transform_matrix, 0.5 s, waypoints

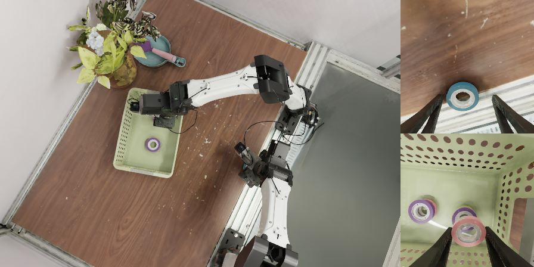R 439 -40 67, 35 13 -93, 38 -93 1, 53. L 52 -30 20, 15 -8 -99, -34 -94 3, 85. Camera 213 79 942, 8 -14 -99, -89 -45 0
right matrix: 0.857 0.376 0.351 0.439 0.354 -0.927 0.128 -0.040 0.374 0.014 -0.927 0.067; gripper: 0.053
left matrix: 0.928 -0.340 0.149 0.052 -0.331 -0.940 -0.081 -0.030 0.168 0.025 -0.985 0.020; gripper: 0.085

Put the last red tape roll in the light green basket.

right matrix: 0.856 0.393 0.336 0.442 0.366 -0.920 0.143 -0.035 0.365 0.000 -0.931 0.053; gripper: 0.012
left matrix: 0.927 -0.330 0.180 0.056 -0.327 -0.944 -0.047 -0.021 0.186 -0.016 -0.982 0.015; gripper: 0.086
